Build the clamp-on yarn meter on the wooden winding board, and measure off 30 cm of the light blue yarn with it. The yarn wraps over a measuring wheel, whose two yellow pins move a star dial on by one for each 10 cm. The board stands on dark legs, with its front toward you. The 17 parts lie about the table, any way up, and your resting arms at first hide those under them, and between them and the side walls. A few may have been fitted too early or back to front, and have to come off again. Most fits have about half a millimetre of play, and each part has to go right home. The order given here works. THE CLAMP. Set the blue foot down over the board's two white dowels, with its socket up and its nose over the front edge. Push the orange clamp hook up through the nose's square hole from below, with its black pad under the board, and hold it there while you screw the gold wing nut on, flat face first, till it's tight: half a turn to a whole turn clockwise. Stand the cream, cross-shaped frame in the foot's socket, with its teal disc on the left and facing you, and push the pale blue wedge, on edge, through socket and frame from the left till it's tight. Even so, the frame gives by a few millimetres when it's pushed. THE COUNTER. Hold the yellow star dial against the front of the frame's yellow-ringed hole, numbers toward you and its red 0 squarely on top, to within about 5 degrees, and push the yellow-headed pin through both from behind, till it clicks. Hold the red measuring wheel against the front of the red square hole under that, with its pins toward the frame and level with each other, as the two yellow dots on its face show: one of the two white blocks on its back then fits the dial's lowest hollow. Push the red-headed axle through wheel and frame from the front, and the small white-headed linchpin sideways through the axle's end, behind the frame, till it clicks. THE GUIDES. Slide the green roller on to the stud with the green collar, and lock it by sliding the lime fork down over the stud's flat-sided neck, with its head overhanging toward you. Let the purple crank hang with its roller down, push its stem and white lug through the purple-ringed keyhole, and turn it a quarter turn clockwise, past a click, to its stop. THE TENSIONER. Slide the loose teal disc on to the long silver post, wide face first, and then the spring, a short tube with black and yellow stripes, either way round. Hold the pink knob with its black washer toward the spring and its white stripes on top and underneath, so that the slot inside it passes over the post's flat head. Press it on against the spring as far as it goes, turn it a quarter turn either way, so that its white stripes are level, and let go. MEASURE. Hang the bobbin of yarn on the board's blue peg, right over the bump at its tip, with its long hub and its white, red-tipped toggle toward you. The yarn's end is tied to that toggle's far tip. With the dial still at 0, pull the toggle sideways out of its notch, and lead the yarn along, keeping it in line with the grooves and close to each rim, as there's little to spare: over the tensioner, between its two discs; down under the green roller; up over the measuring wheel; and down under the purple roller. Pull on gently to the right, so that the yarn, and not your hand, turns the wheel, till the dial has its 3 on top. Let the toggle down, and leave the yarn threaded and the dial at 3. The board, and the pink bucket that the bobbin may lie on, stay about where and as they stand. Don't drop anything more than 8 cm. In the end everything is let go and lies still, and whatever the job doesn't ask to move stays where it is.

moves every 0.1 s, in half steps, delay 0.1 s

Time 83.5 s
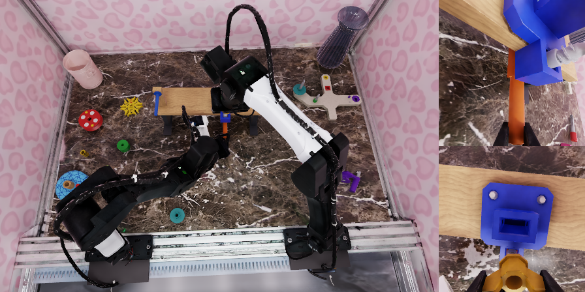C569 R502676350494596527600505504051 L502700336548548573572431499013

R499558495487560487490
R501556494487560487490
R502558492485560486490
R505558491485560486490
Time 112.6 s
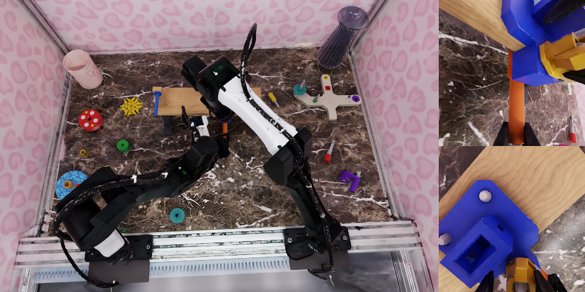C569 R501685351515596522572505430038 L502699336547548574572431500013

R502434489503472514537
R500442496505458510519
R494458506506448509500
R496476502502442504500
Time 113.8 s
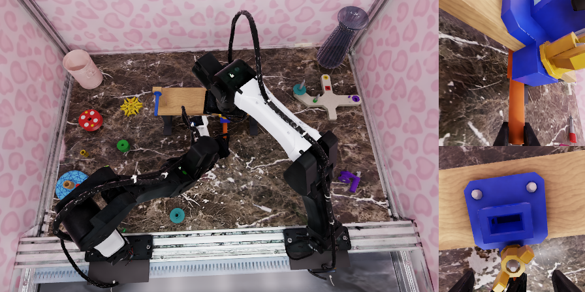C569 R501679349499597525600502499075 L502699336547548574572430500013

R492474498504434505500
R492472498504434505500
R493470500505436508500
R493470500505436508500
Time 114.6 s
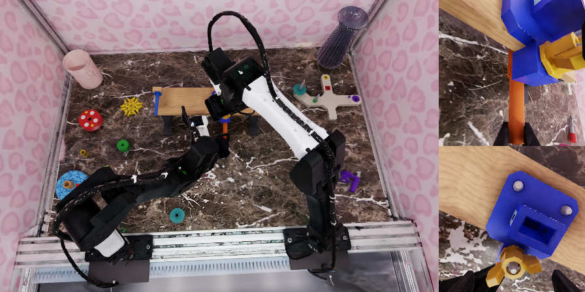C569 R502680349490597521586498551075 L502699336547548574572431500013

R490470497503434507500
R492470498502452508500
R491476495502468508500
R491480495499480509500
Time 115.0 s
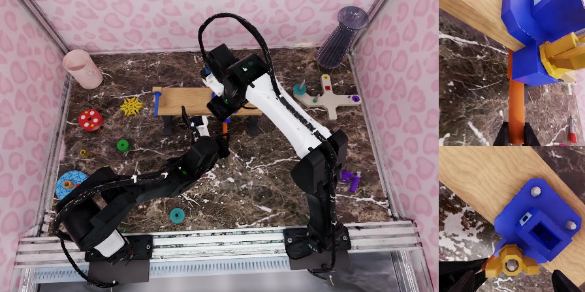C569 R502678349486597519572497569075 L502699336547548574572431500013

R491482495499488509500
R493480496499492509500
R492480498501494510500
R494482499501496510500
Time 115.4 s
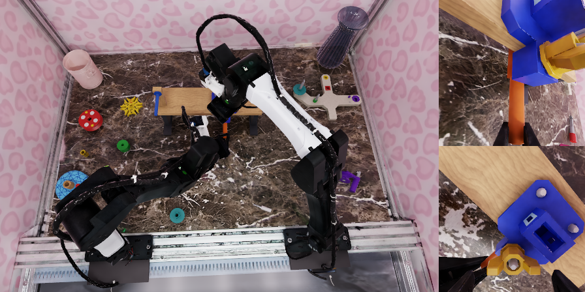C569 R501678348485597518569498573075 L502699336547548574572431500013

R496482500500498507500
R497484501501500505500
R497484501
R501490498
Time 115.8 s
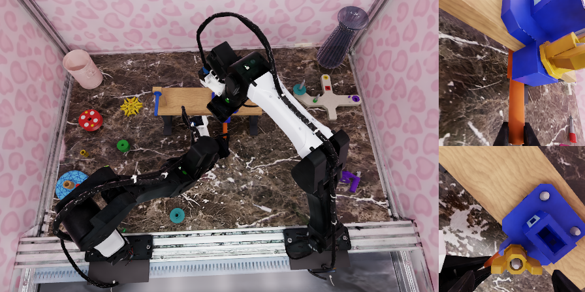C569 R501677348482597517568500573075 L502699336547548574572431500013

R501494498
hold
hold
hold
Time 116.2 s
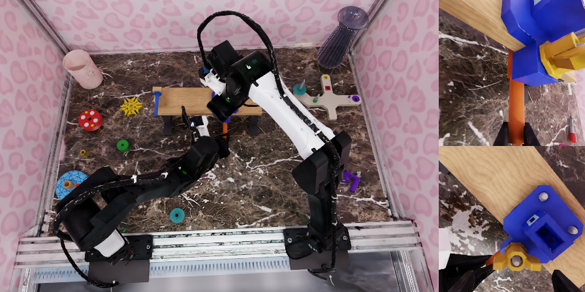C569 R501676348481597518568500573075 L502699336547548574572431500013

hold
R502502501500500500486
R502502501500500500486
R500502500500500500493
hold
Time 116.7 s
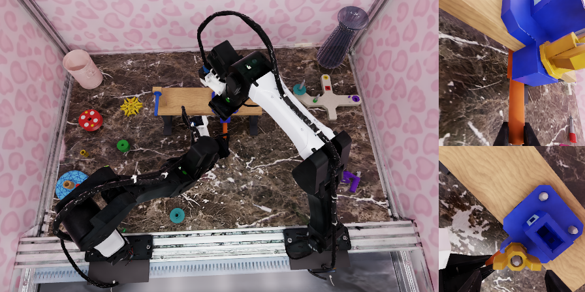C569 R501676348481597518568500573062 L502699336547548574572431500013

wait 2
R502510501498508499500
R503518502497512498500
R505524503498516496500
R507526504498518496500
R505522503498516496500
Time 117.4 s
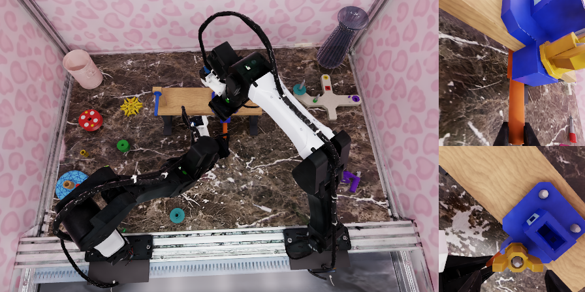C569 R501678348482597516572501570062 L502699336547548574572431500013

R503518507499512497500
R500520507501508498500
R500522507
R501520505
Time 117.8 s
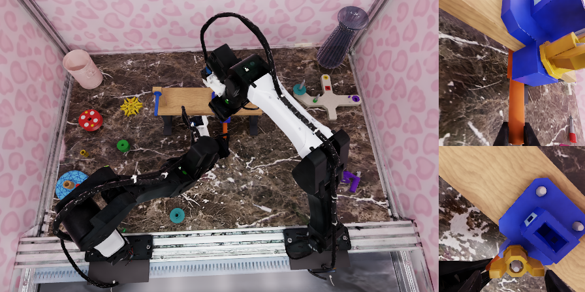C569 R501680348483597516574502567062 L502699336547548574572431500013

R502510508
R502508508
R502508504
R502508504499502497476
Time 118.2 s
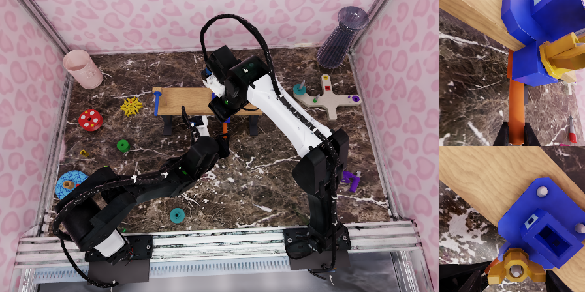C569 R501680349483597517575501567062 L502699336547548574572430500013

R503508502499502497476
R502506501498502499487
R500506500498500499487
R498506499498500499487
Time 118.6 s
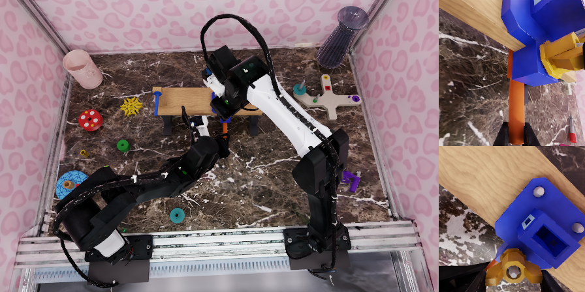C569 R501680349484597518575501566051 L502699336547548574572430500013

R498506499
R500506500
R500506500
R500506500
R498506499
R500506500
R500506500
R500506500
R500506500
R500504500
R500504500
R500504500
R500504500
R500504500
R500504500
R500504500
R500504500
R500504500
R500504500
R500504500
R500504500
hold
R498502499502516501490
R498502499505532503490
R500502500505546503490
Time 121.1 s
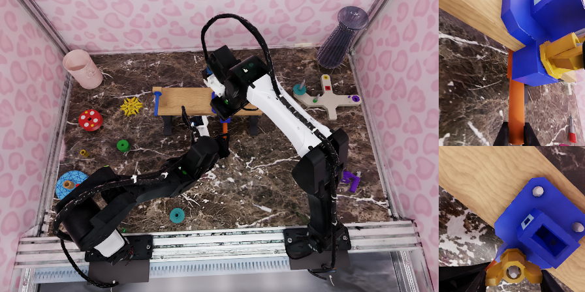C569 R501681349484597518578501562051 L502699336547548574572431500013

R502502501504552500490
R502502501503556499490
R502502501502558501490
R502502501502560501490
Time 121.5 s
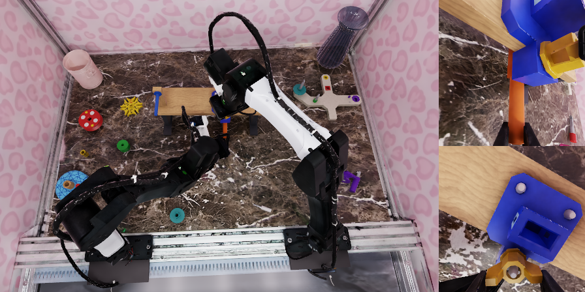C569 R501681349489597522591501541051 L502699336547548574572431500013

R502500501503560499490
R502500501501560498490
R502500501501560498490
R502500501501560498490
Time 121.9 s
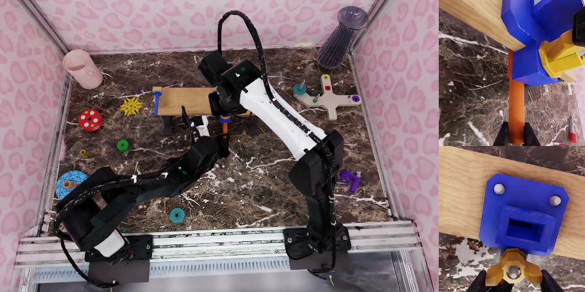C569 R501681349496597524599501514051 L502699336547548574572431500013

R502500501503560499490
R502500501503560499490
R502500501503560499490
R503500499503562499490
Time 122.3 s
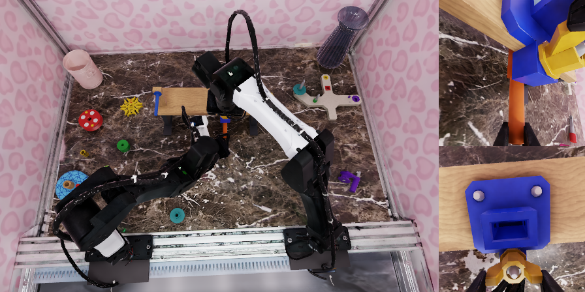C569 R501681350503597523599500486051 L502699336547548574572431499013

R503500499503562499490
R503500499505560499490
R502500501505560499490
R502500501506560501490
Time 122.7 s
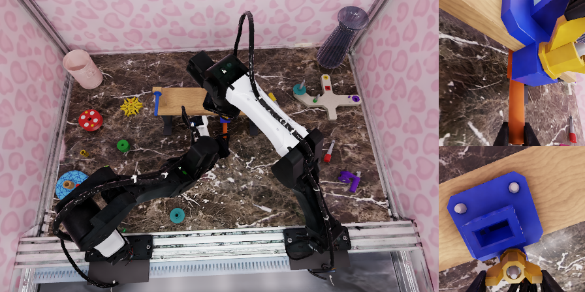C569 R501681350511597521590499456051 L502699336547548574572430500013

R502500501509560505490
R502500501509544505490
R501500503508528502490
R499500502506516501490
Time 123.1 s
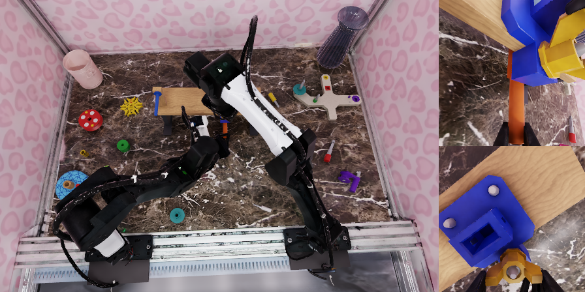C569 R502681350513597521581502441051 L502699336547548574572430500013

R498498503504510500490
R498500503504508500490
R498498503504506500490
hold
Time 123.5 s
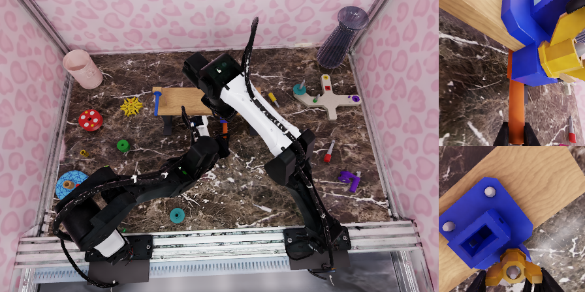C569 R502681350514597521578502438051 L502699336547548574572430500013

hold
hold
hold
R501500503502498501516
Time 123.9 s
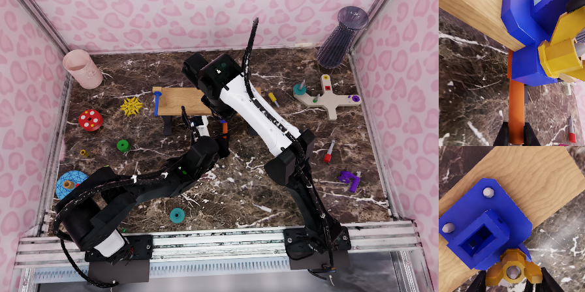C569 R502681350514597521577502436051 L502699336547548574572430500013

R501500503500498500516
R501498503500498500512
R503484499
R504482498
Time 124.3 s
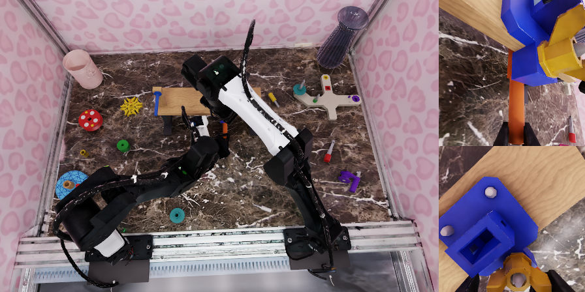C569 R501683351514597522577503436066 L502699336547548574572430500013

R507486497
R506464494504496505500
R504444493509494508500
R502450492509478508510
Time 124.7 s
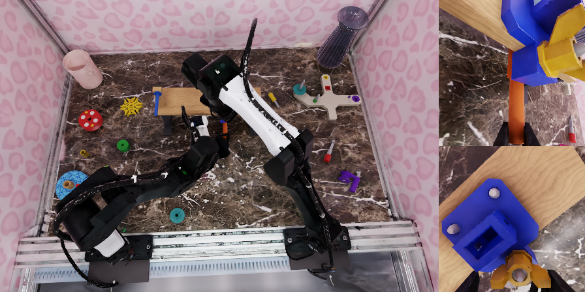C569 R501681351513596523578504437066 L502699336547548574572430500013

R503454495507464507510
R499466497507452504505
R491476504507446504500
R488486504505442503500
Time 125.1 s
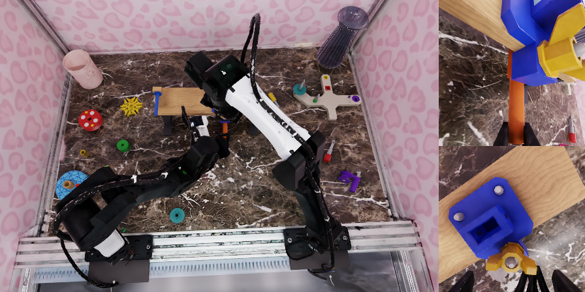C569 R502678349509596526588504453075 L502699336547548574572430500013

R488486504504440505500
R489480507506440506500
R487476506506440506500
R485476505507438507500
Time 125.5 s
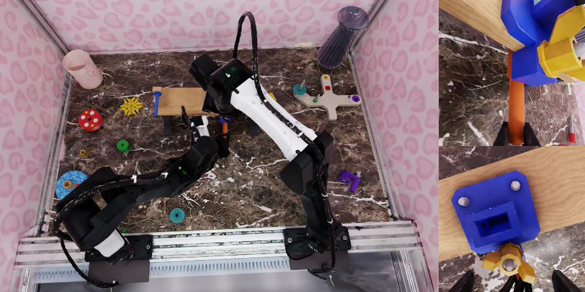C569 R502679349504597526598502479075 L502699336547548574572430500013

R486478503506438506500
R488480500506438506500
R486478503506438506500
R487480502506438506500
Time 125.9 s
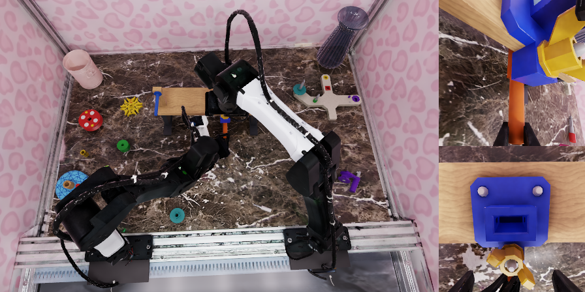C569 R502680349498597525600501507075 L502699336547548574572430500013

R486478501506438506500
R487480499506438506500
R488478497506438506500
R488478497506438506500
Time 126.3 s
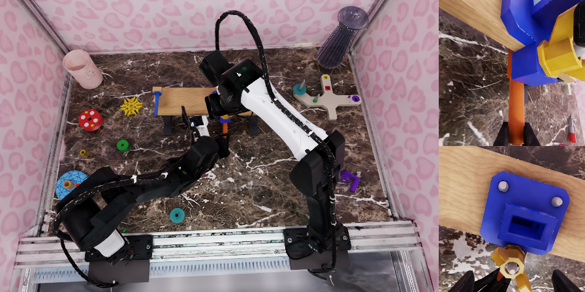C569 R502680349492597523594500534075 L502699336547548574572430500013

R488478497506438506500
R488478497504438505500
R489480495504438505500
R489480495503438507500
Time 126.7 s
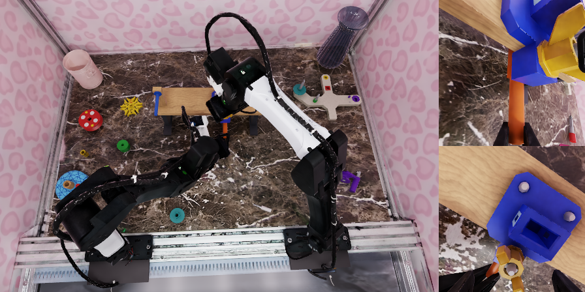C569 R502680349488597520581498559075 L502699336547548574572430499013

R487482494503438507500
R486480496503454507500
R484484495503468507500
R486486496500482507500
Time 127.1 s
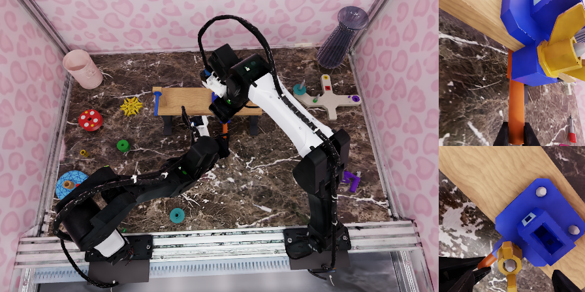C569 R503679349484597517566498575075 L502699336547548574572430499013

R488492497500490507500
R488492497500494507500
R488494497500496507500
R489494498500496507500
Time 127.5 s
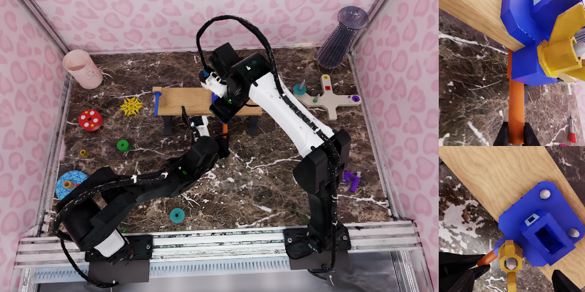C569 R502679349482597516563498578075 L502699336547548574572430499013

R493494500501498505500
R495494501
R497496501
hold
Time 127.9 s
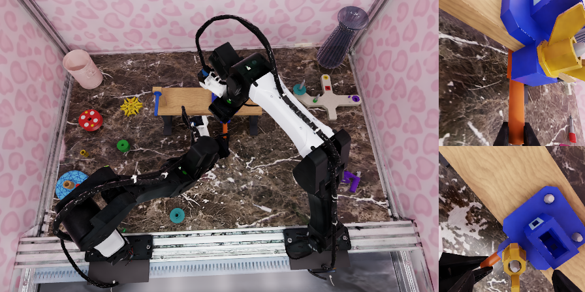C569 R501678349480597516562500578075 L502699336547548574572430499013

hold
hold
R504498498
R504496498
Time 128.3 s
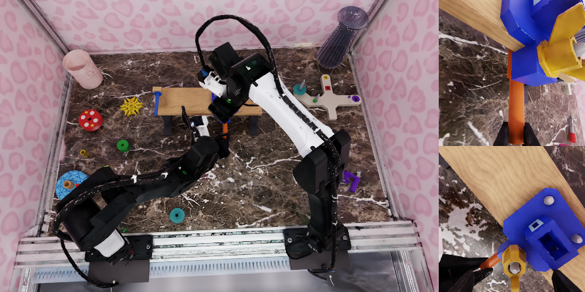C569 R501679349480597516562500579075 L502699336547548574572430499013

R503494499
R501492498
R500494500
R500496500
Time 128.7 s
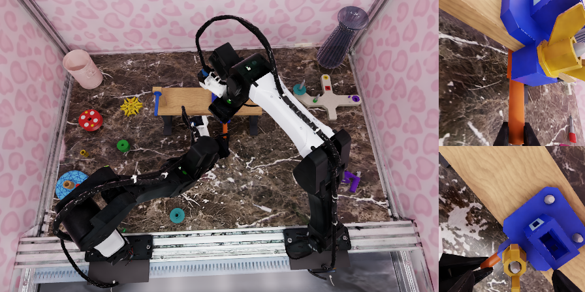C569 R501678349480597517562499578075 L502699336547548574572430499013

hold
hold
hold
R502500501498500499460
R502500501500500500460
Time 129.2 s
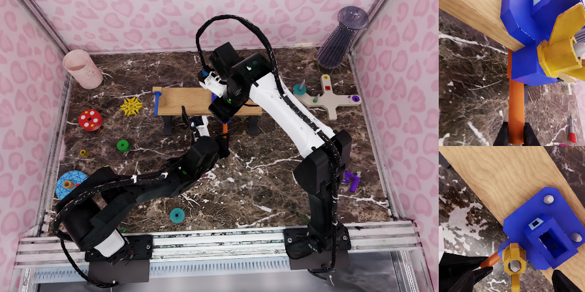C569 R501678349480597517562499578056 L502699336547548574572430499013

R500500500500500500479
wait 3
R502512501500498500500
R502520501498496499500
R503528499
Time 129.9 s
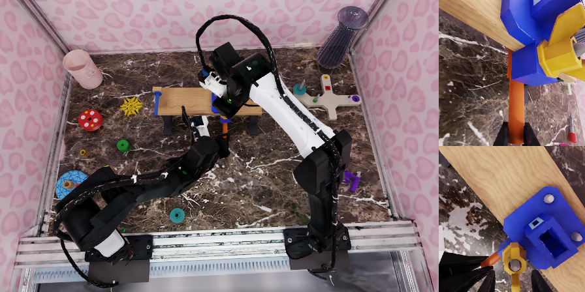C569 R501679349480597516562500579036 L502699336547548574572430499013

R499526497498494499500
R498526499
R496520500
R495518501
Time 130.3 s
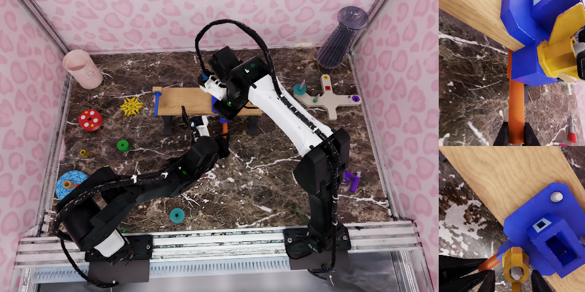C569 R501683348481597515561500580036 L502699336547548574572430499013

R495516501
R495516501
R496516500
R497512498
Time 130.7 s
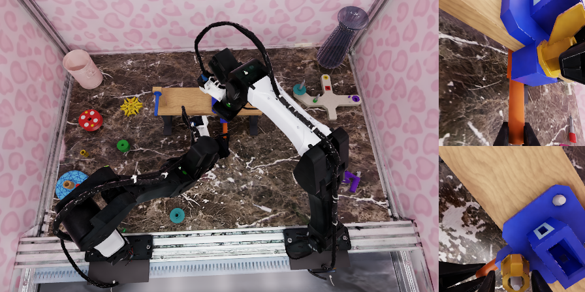C569 R501684349481597515561499580036 L502699336547548574572430499013

R497506498
R498506499
R499506497500496500476
R499506497500496500476
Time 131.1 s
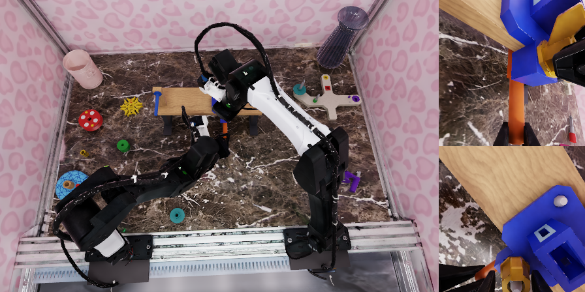C569 R501685349481597516560499580024 L502699336547548574572430499013

R498504496499496502488
R501504498500498500489
R499504497498500499489
R499504497498500499489
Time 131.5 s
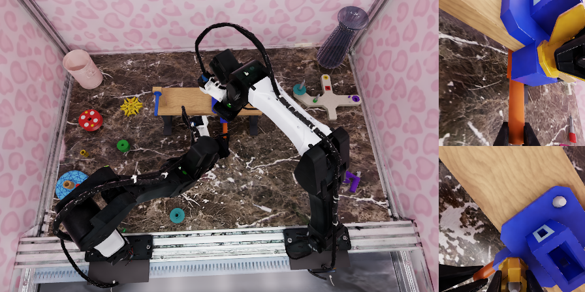C569 R501685349480597516560499580023 L502699336547548574572430499013

R501504498
R501504498
R501504498
R501504498
R501504498
R501504498
R501504498
R501504498
R501504498
R501504498
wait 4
R500502500500512500490
R500500500499524502490
R500500500499534502490
R501500498500540500490
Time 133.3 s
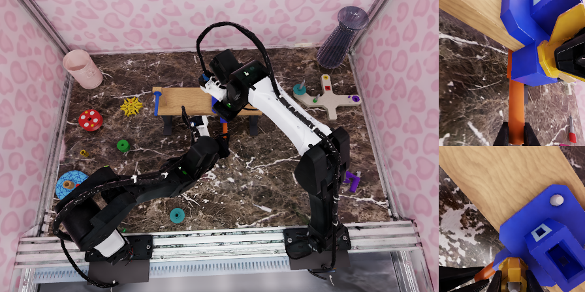C569 R501685349481597517567500574023 L502699336547548574572430499013

R501500498501542498490
R501500498502546501490
R501500498502546501490
R501500498502548501490
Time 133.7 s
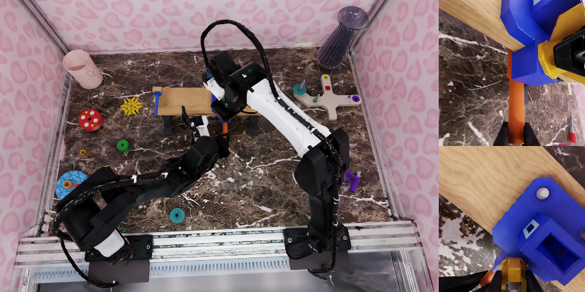C569 R501685349484597521578500562023 L502699336547548574572430499013

R501500498500548500490
R501498498499550502490
R501498498499552502490
R498498499499552502490
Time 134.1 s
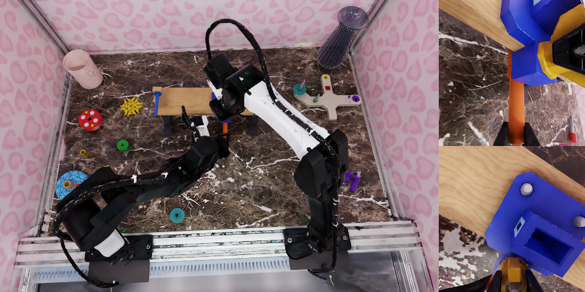C569 R501685350488596524588499547023 L502699336547548574572431499013

R497498501499554502490
R498498499499558502490
R498498499500562504490
R500500500500500500490
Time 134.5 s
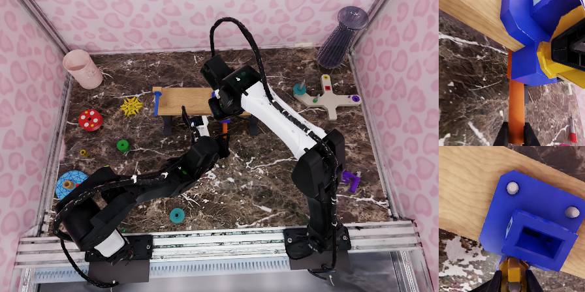C569 R501685350493597525594499533024 L502699336547548574572431499013

R500500500500500500490
hold
hold
R502500501500508500490
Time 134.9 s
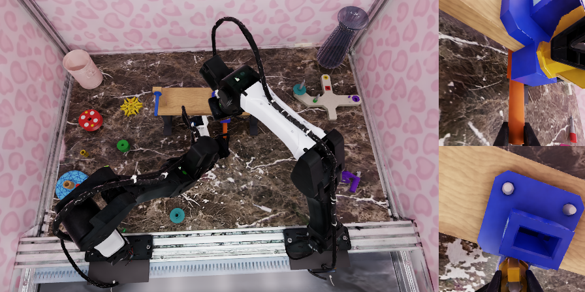C569 R501685350493597525595499533024 L502699336547548574572431499013

R502500501500518500490
R502498501500526500490
R502498501501536503490
R502498501501542503490
R502498501501550503490
R503498499499554502490
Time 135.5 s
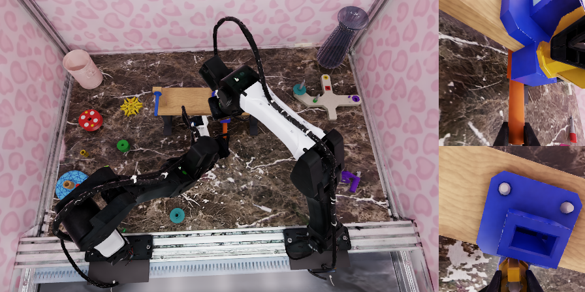C569 R501685350494597525596499527024 L502699336547548574572431499013

R503498499499556502490
R503498499501558503490
R503498499501558503490
R503498499501558503490
